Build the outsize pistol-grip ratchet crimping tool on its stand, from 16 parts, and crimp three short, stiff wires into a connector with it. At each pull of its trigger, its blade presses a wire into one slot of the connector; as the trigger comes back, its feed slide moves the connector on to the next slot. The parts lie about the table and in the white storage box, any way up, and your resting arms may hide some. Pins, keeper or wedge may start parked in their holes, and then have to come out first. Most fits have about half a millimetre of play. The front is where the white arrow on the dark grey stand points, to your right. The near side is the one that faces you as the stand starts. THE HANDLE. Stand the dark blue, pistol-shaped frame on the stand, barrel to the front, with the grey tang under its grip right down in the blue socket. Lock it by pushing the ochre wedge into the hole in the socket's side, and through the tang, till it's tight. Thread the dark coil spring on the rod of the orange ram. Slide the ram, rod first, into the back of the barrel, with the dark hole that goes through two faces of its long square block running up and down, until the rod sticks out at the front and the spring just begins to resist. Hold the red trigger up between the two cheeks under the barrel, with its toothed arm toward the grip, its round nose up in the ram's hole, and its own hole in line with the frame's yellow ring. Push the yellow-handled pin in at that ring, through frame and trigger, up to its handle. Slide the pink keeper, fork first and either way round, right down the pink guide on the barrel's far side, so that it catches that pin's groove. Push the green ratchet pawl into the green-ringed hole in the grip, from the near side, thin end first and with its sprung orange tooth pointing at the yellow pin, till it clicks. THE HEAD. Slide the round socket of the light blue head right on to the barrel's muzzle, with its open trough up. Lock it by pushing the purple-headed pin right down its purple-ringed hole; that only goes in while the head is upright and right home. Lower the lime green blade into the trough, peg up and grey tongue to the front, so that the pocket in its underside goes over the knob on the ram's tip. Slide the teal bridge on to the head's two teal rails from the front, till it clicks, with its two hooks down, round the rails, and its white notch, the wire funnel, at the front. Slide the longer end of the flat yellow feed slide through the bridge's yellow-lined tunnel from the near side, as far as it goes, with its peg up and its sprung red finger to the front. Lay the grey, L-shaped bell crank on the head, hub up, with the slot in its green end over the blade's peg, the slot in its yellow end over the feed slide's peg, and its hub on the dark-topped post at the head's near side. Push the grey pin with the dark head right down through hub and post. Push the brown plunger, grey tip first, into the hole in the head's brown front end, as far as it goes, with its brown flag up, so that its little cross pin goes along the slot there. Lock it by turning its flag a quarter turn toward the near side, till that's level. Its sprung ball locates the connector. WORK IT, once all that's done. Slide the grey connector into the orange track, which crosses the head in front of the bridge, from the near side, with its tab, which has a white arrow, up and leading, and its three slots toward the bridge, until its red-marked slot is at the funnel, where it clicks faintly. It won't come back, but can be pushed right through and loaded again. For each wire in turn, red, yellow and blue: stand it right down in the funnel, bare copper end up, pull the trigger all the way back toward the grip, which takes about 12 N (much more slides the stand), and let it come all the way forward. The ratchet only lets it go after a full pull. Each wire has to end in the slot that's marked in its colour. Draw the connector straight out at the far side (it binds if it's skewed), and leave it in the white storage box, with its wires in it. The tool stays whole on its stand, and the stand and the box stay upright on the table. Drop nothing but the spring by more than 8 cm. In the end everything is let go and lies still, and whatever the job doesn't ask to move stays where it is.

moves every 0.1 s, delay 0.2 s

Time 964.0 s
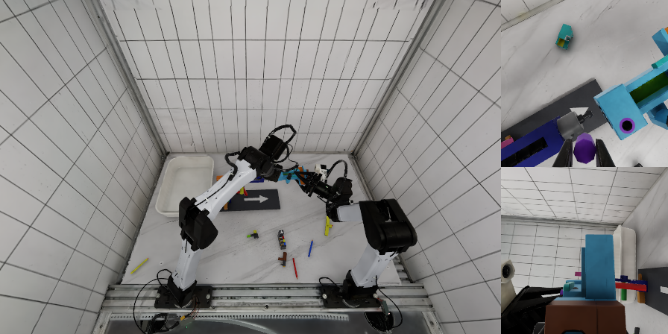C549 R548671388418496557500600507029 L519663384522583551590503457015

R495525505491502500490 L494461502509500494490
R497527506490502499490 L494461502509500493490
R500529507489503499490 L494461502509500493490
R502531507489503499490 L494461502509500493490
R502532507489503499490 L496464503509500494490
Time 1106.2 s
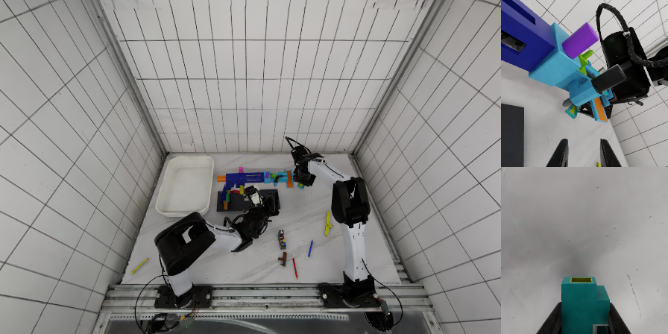C549 R568711406519594529587498450032 L525679368547509588561425475022

R500504499
R500504499
R499504499
R499504499
R499504499
R500503500
R500502500
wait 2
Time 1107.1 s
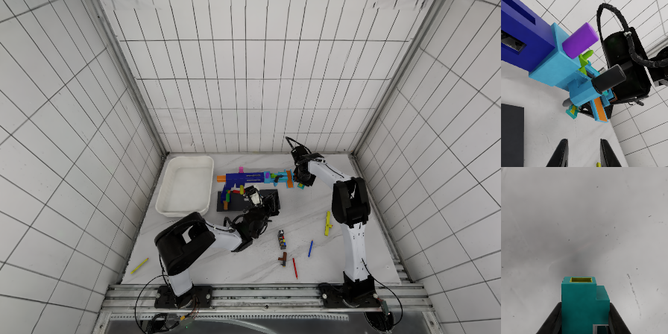C549 R568711406518594529587498450032 L525679368547509588561425475022

R499509502
R499516503501500499490
R499521502
R500524501
R501521502
R501517503499500499490
R501518501
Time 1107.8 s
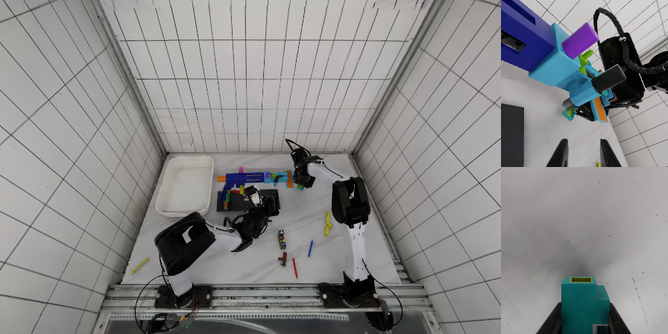C549 R568715407518594531587500450032 L525679368547509588561425475022

R502520499497500498490
R502521498497500498490
R502519497497500498490
R502516497497500498490
R502514498497500498490
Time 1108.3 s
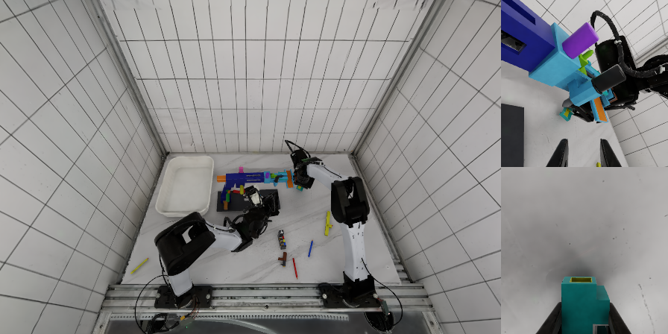C549 R568717407518594530587500450032 L525679368547509588561425475022

R502513499
R502513499498500498515
R502512499498500498515
R502509499498500499513
R502505499
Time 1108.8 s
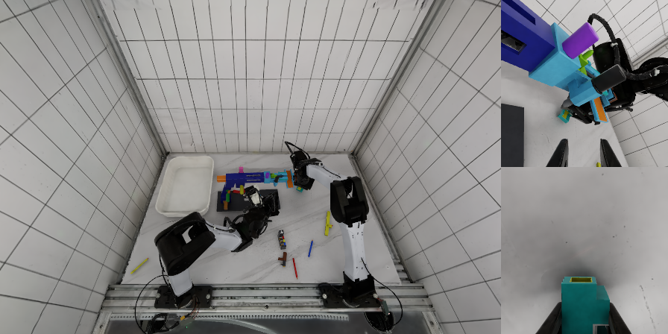C549 R568719407518594529587499450046 L525679368547509588561425475022

R501502500
hold
R501496500
R501493501
R501494501
R500494501
R500494501
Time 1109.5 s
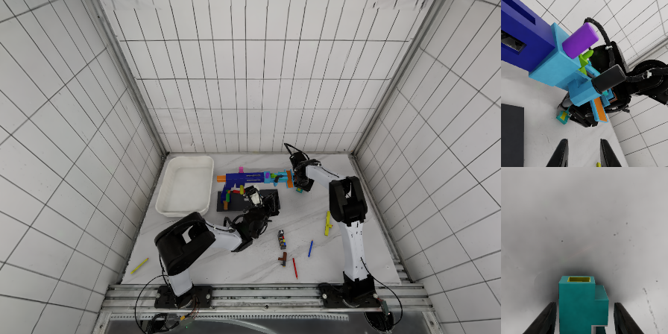C549 R568721406519594528587497450046 L525679368547509588561425475022

R500495501
R500494501
R500494502
R500495502
R501496501
R501498500
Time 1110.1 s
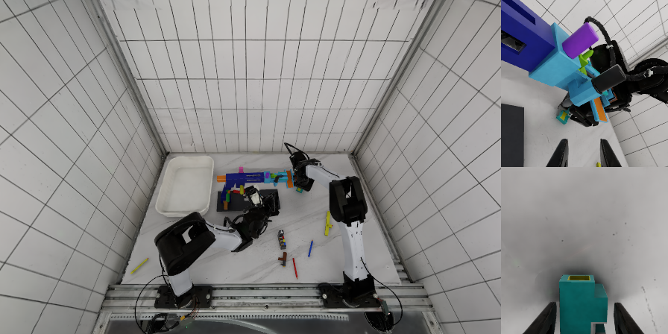C549 R568720406518594528587498450046 L525679368547509588561425475022

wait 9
R501498501
R502497502
R502497502
R501497502
R501497502
R501497502
R501497502
R501497502
R501497502
R501498502
hold
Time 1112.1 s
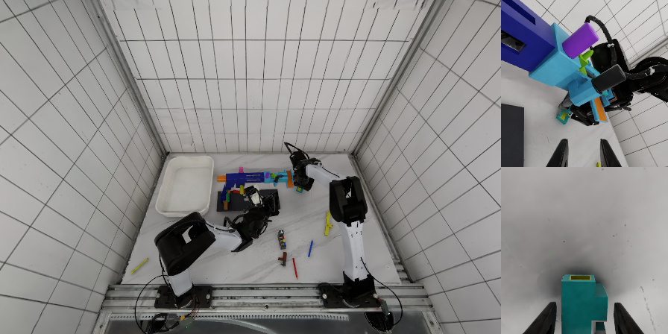C549 R568719406519594528587497451046 L525679368547509588561425475022

hold
hold
hold
hold
R499500500499501500460
R499500500499501500460
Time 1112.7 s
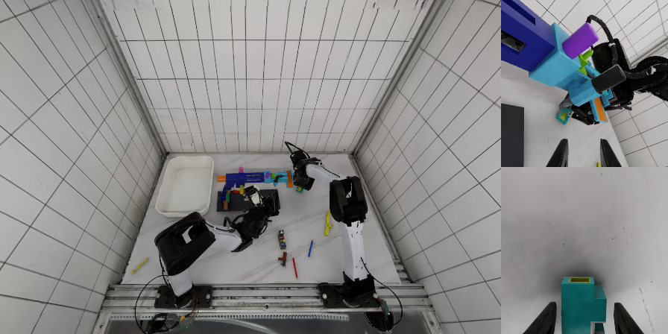C549 R569719407519594528587497451046 L525679368547509588561425475022

R499501500499500500468
R500505498499500500469
R500506497499500500469
R500505497
R500505497
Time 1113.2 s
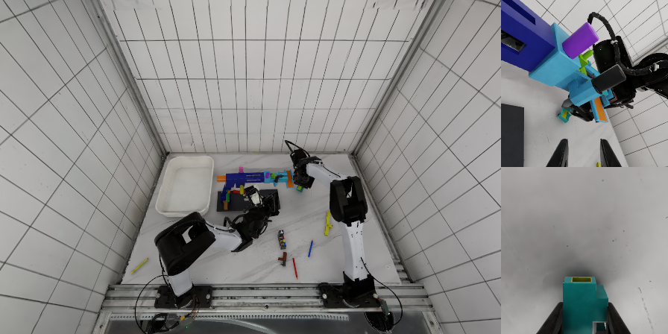C549 R568718407519594528587498451032 L525679368547509588561425475022

R500505498
R500504499
R499502500
R499502500
hold
hold
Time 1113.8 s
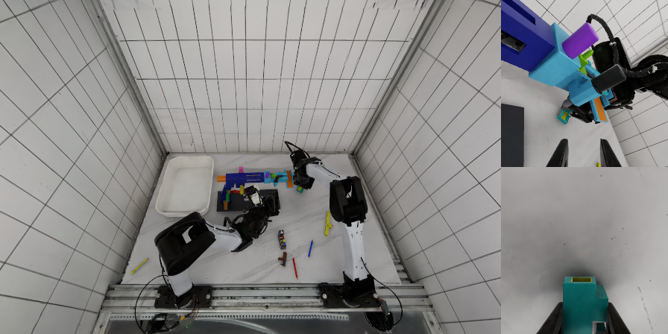C549 R568719407519594528587497451032 L525679368547509588561425475022

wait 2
R503483496498499500490
R506466493496498499490
R514446492497493499490
R521430494499488500490
R525421491501485501490
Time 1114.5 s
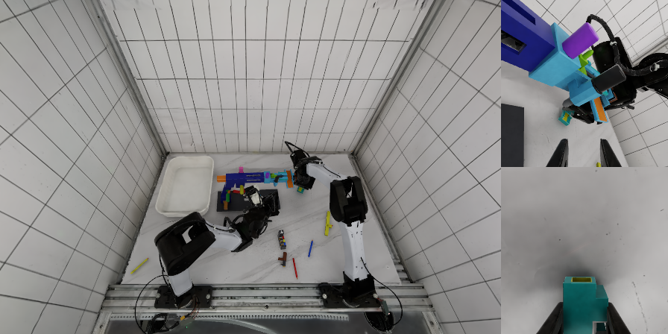C549 R569715406520595525588494452032 L525679368547509588561425475022

R523414490502483502490
R511413487503481502490
R501416484503479502490
R483424478504478502490
R471430475504477502490
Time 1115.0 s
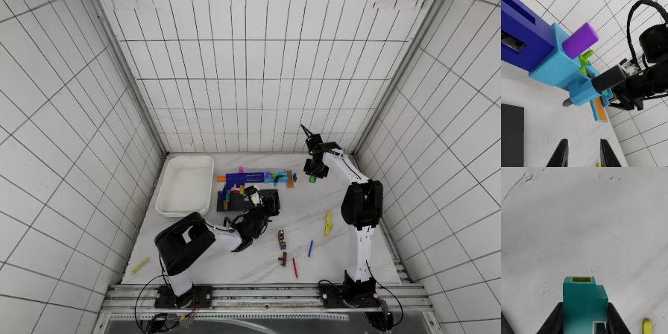C549 R578686404513594531595497469032 L525679368547509588561425475022

R461444474504479502490
R454454476505481502490
R456465477504483502490
R458472480504486502490
R461476484505489502490
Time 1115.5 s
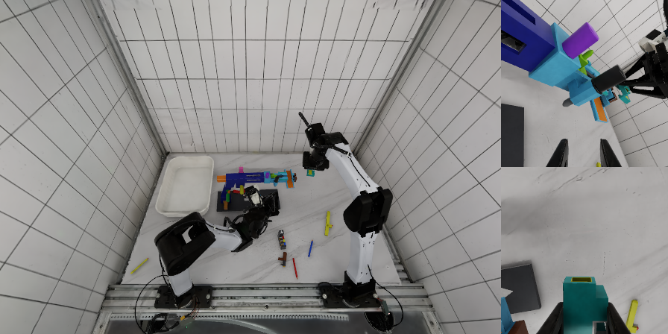C549 R565673397505593535599498490032 L525679368547509588561425475022

R464477486506491502490
R470476488506493502490
R479482492506496503490
R479488493505496505490
R477491494505496506490
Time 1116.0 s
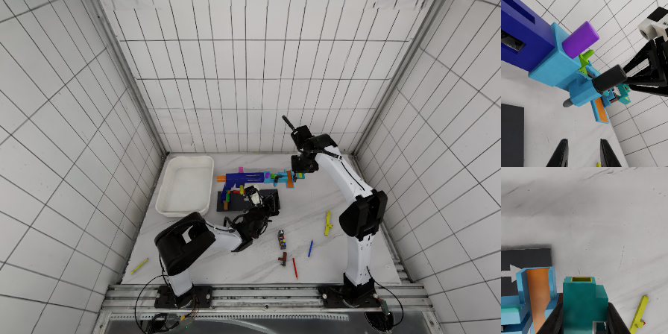C549 R555672393506593536600494500032 L525679368547509588561425475022

R475492495504495507490
R473493496504495507490
R472494496504495508490
R470495496504495509490
R468495496504495510490
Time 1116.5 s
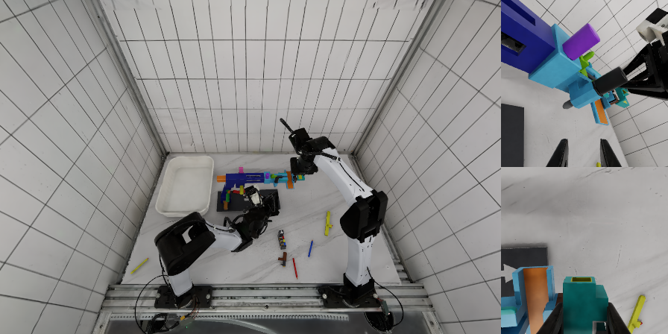C549 R555674392509593537600491500032 L525679368547509588561425475022

R468494496503495510490
R468494496502495510490
R468494497502495511490
R468494496502495511490
R468494496502494511490
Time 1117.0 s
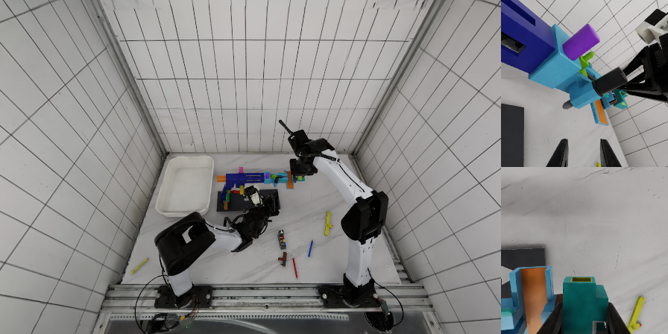C549 R555674392510592539599490500032 L525679368547509588561425475022

R468494497502495511490
R469495497501495511490
R469495497501495511490
R469495497501495511490
R469495497501495511490
R469495497501495511490
R469495497501495511490
R469495497501495511490
R469495497501495511490
R500500500500500500490
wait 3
R502495498499500500490
R506490496498500500490
R500482497499500501490
R493475499500499503490
R487479499501499505490
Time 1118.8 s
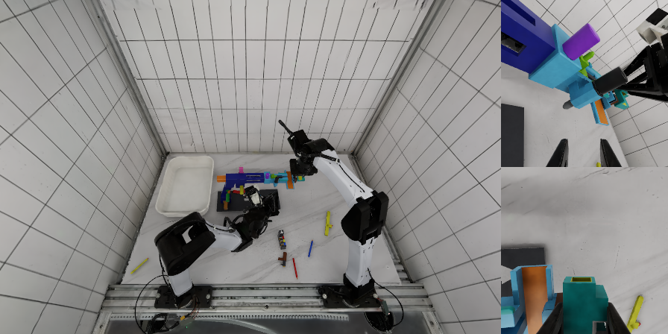C549 R555672392509592538599490500032 L525679368547509588561425475022

R483488496500498506490
R486497492498498505490
R489497494499499505490
R493500497500499505490
R495503499502500504490
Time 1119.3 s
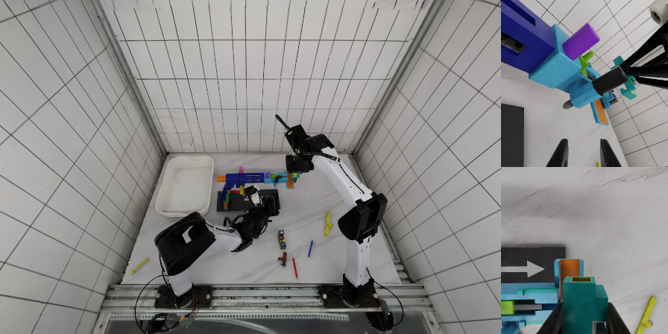C549 R547668391499592540600499504032 L525679368547509588561425475022

R499501500503500503490
R502494500504501503490
R503489500504500502490
R503490500504500502490
R504492499503500501490
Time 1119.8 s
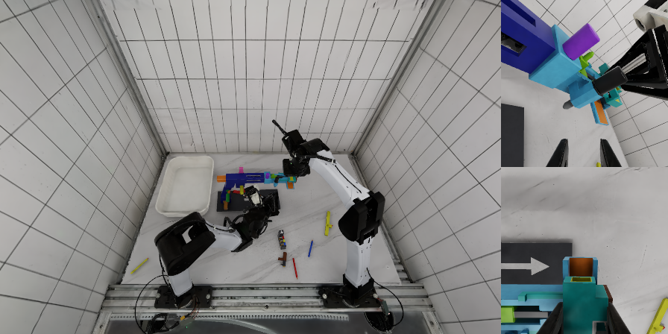C549 R545673390498593538600500504032 L525679368547509588561425475022

R505494498
R505494498
R505494498
R505494498
R505494497
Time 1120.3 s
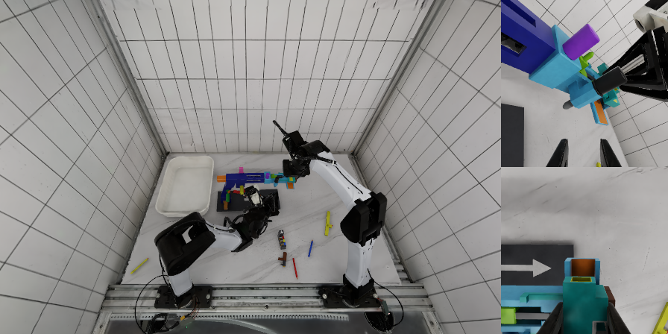C549 R545673390497592539600501505032 L525679368547509588561425475022

R505493497
R505493497
R505494498
R505494498
R504494498
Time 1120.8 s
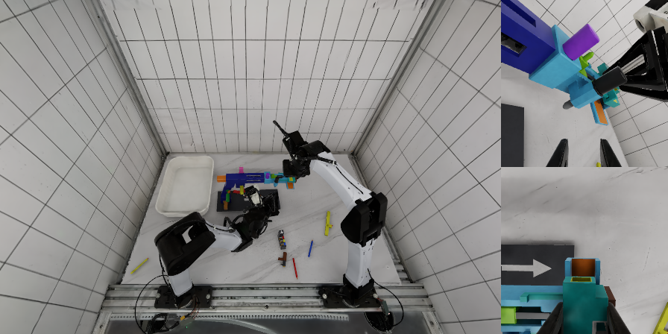C549 R545673390497592540600502505032 L525679368547509588561425475022

R504495499
R503496499
R503496500
R503497500
R502497500
R502498499
R501498499
R501498500
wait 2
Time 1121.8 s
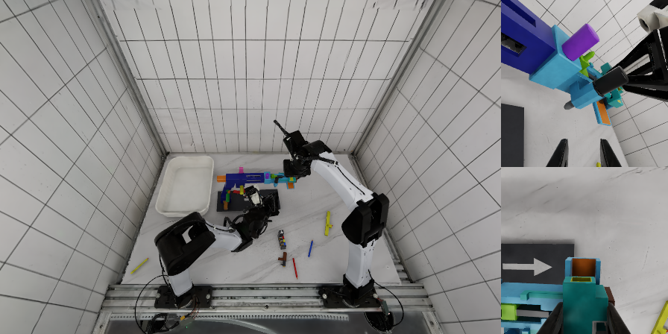C549 R545672390496592540600502505032 L525679368547509588561425475022

hold
hold
hold
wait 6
R498501501
R497501501
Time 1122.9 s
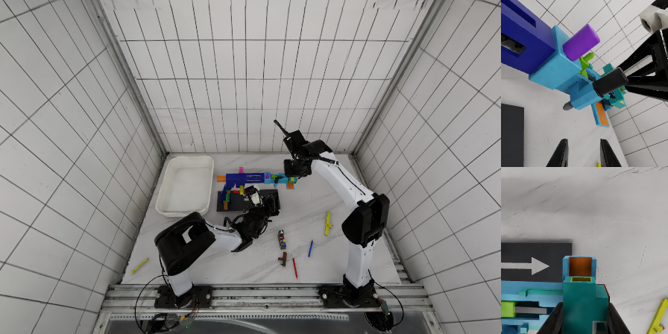C549 R546672389498592540600500505032 L525679368547509588561425475022

R497502501
R499503501500502501490
R501505501500504501490
R501505501500503501490
R501504501
R501505501
R500505501
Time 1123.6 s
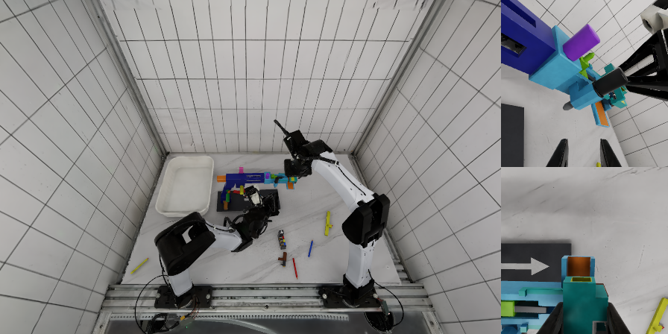C549 R546671389498592540600500504032 L525679368547509588561425475022

R500505501
R500505501
R500505501
R500504501
hold
hold
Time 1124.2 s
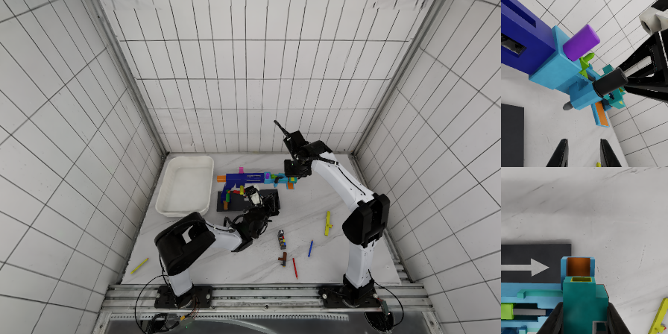C549 R546672389498592540600501503032 L525679368547509588561425475022

hold
R500502500
R499503500
R499503500
hold
hold
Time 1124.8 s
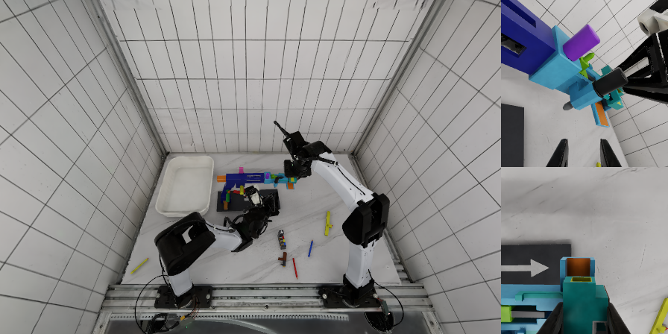C549 R546673389498592540600501502032 L525679368547509588561425475022

hold
R498500500500501499490
R497500500
R497500500
R497500500
R497500500
R497500501
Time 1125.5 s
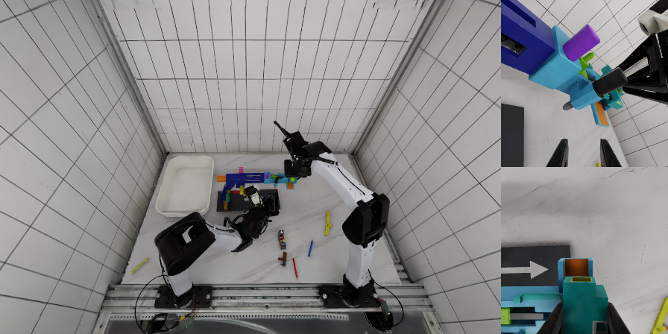C549 R546673390499591541600501500032 L525679368547509588561425475022

R496500500
R496500500
R497503500
R499506500
R498507500
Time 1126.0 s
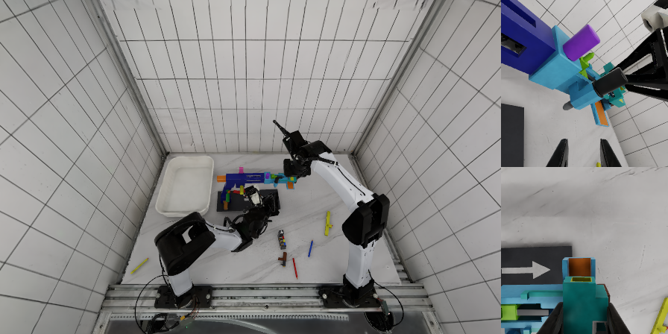C549 R546671390499591542600501501032 L525679368547509588561425475022

R497505500
R496503500
R495500500
R496499500
R497499500
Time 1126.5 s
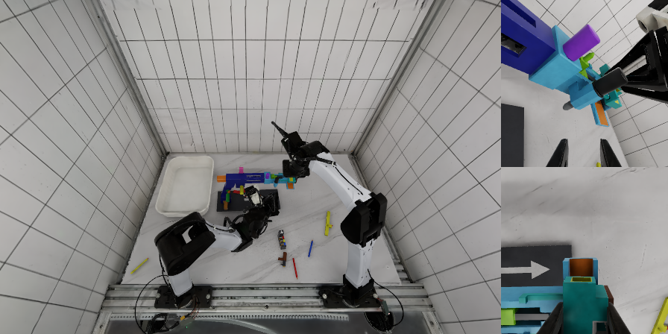C549 R545673390500592540600500501032 L525679368547509588561425475022

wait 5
R502500500
R505499500500499501490
R507499501
R509499501
R507499500
R507499500
R506499499
R506499499
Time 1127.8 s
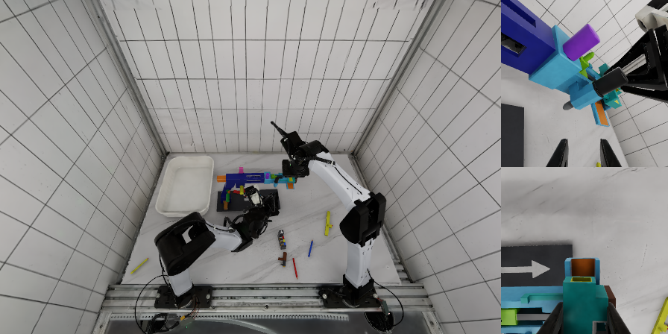C549 R545673390500592540600500501032 L525679368547509588561425475022

R506497499
R505497498
R503497498
R500496498
R499496499
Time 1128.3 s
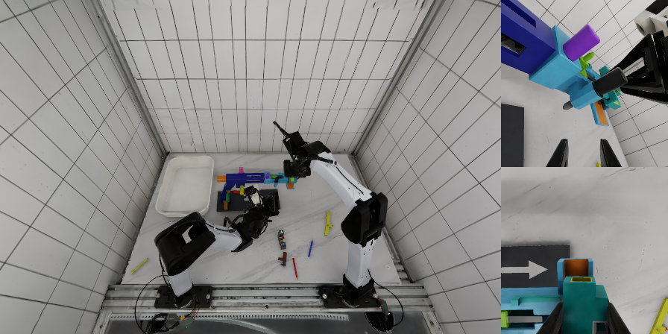C549 R547674390499592540600500502032 L525679368547509588561425475022

R499497499
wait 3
R497500499
R495500499500499501490
R495500500
R495501500
R495501501
R495501501
R495500501
R495500500
R495500500
R495500500
R495501500
R497502500
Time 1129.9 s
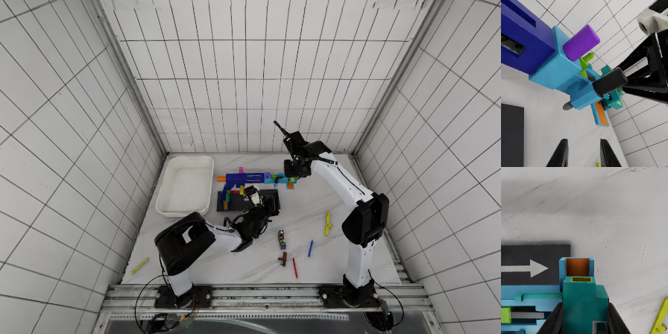C549 R546673389498592540600501503032 L525679368547509588561425475022

R498502501
R499502502
R499501502
R499501503
R499501502
R498501502
R497502502
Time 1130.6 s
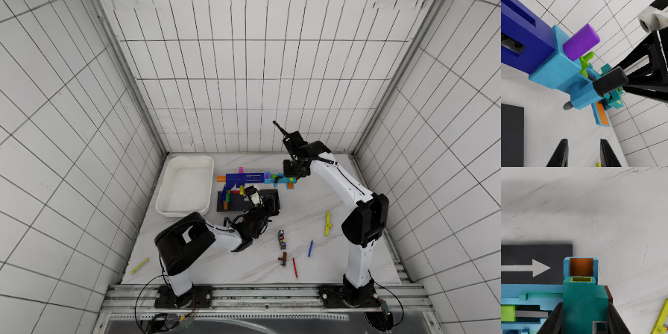C549 R545672389498591540600501503032 L525679368547509588561425475022

R497503501
R495505501
R494507501
R494507501
R495507501
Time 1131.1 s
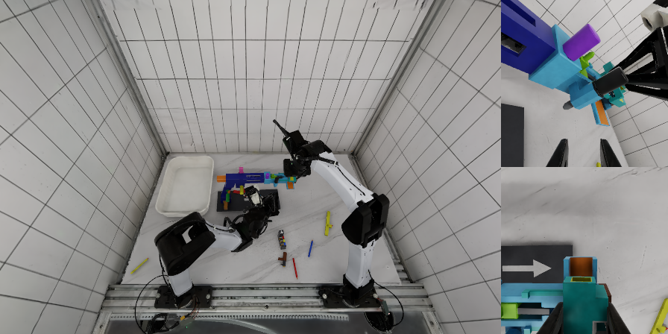C549 R545671389498591541600501502032 L525679368547509588561425475022

R495506501
R495507501
R496507502
R496506501
R495505501
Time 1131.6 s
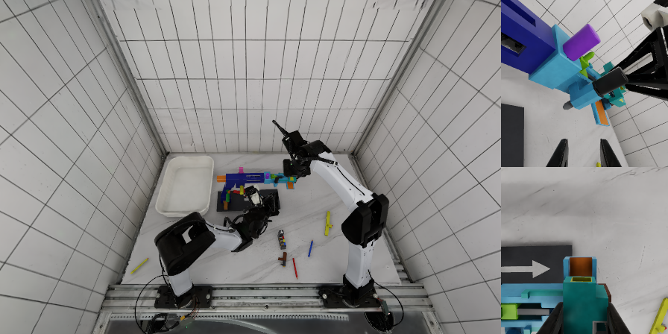C549 R545672390500591541600500502032 L525679368547509588561425475022

R496503501
R496501501
R502499501
R507499501
R508499501
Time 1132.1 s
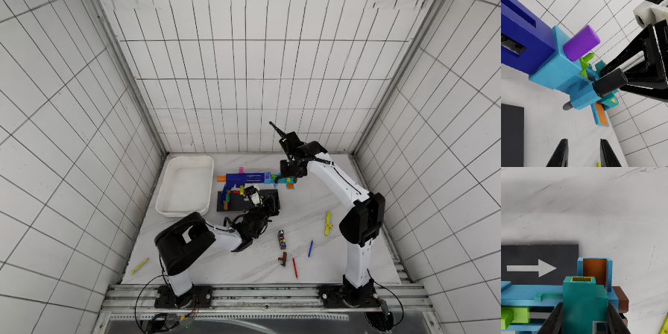C549 R542673390496592540600502503032 L525679368547509588561425475022

R507499500
R506499500
R505499500
R505500499
R505500499
R504499500
R504499499
R503499499
R502499499
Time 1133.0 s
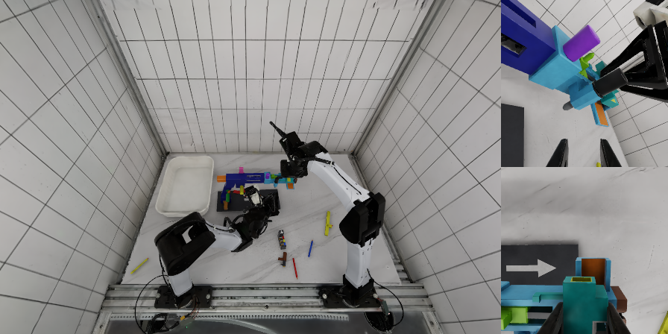C549 R543673390497592540600502503032 L525679368547509588561425475022

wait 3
R498499499
R495499498500501500490
R492499499
R490499500
R490500501
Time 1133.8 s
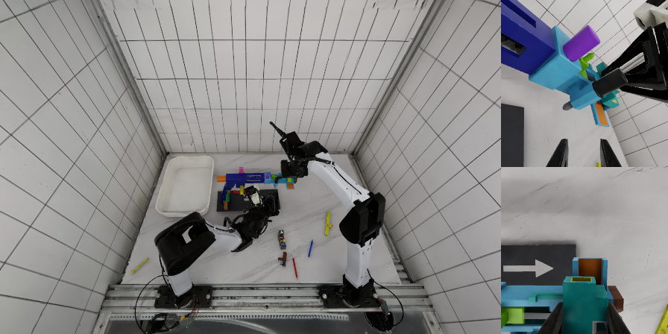C549 R543673389499592540600500502032 L525679368547509588561425475022

R490502502
R490503502
R490502502
R490502502
R491502502
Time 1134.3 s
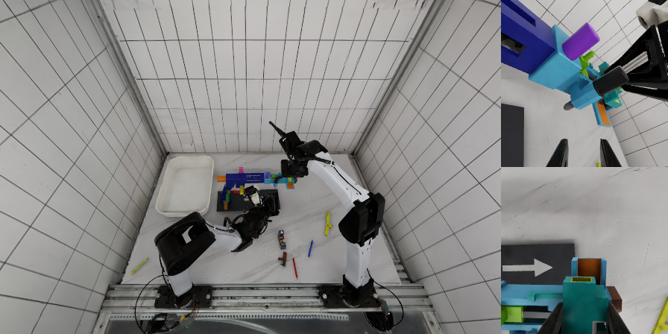C549 R543672389500592540600500501032 L525679368547509588561425475022

R494501502
R496500501
R498500501
R498500501
R498500501
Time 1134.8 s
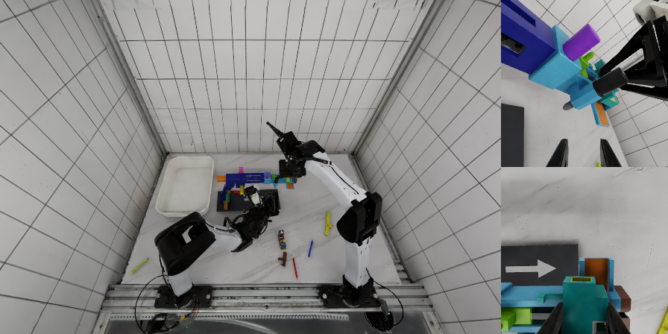C549 R541673389499592540600500501032 L525679368547509588561425475022

R498500501
R498500501
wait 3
R496500500
R493500499
R490500499
R488501498
R489501498
R487501497
R484501497
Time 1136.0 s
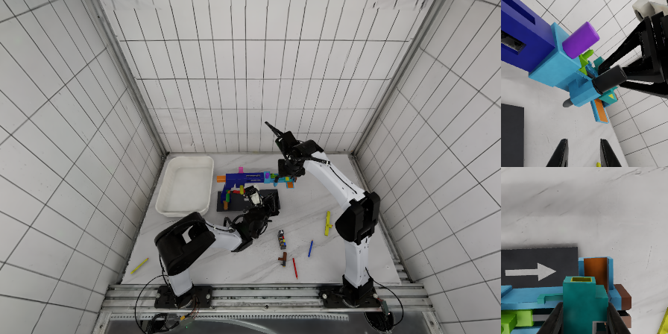C549 R541672390502591541600498500032 L525679368547509588561425475022

R484502497499499503490
R485503497499499503490
R485503497499498504490
R485504497499498504490
R485504497499498504490
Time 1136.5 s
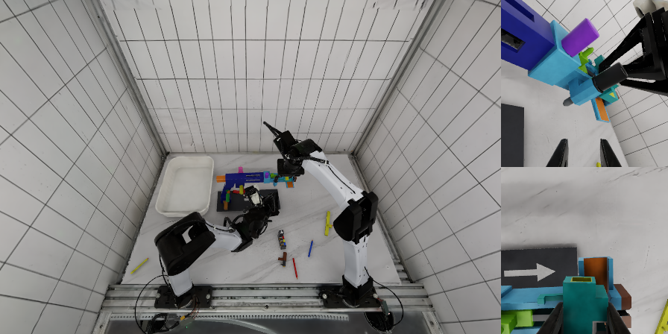C549 R541672390503591541600497499032 L525679368547509588561425475022

R485504497499498504490
R485504497499498504490
R486503497499498504490
R486504497499498504490
R486504497499498504490
R486504497499498504490
R485504497499498504490
R486504497499498504490
R485504497499498504490
R489503498499498504490
R492503499499498504490
R492503499499497504490
R494503499499497504490
R497503499499497504490
R500503499499497504490
R503503498498497504490
R502502498498497504490
R502501497498498503490
R502501497499498503490
R501501497499498503490
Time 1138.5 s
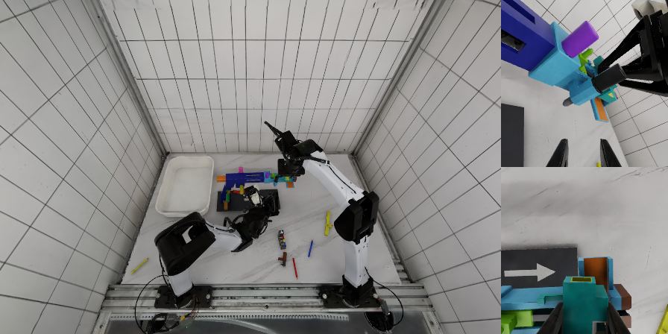C549 R541673391501591541600498500032 L525679368547509588561425475022

R501500497499498502490
R501500497499498502490
R501500497
R501500497
R501499497
